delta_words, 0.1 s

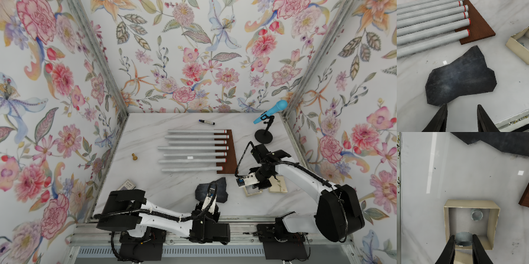R 270 812 331, -13 99 -3, -24 0 97, 20. L 52 797 243, 24 59 77, 95 4 -32, 36. Camera 887, 0 77 63, 100 0 0

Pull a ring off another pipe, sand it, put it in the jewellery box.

R left 1 down 23 away 2 tipaway 0 close 20 L right 6 up 3 away 25 tipnear 2 cw 8 open 1
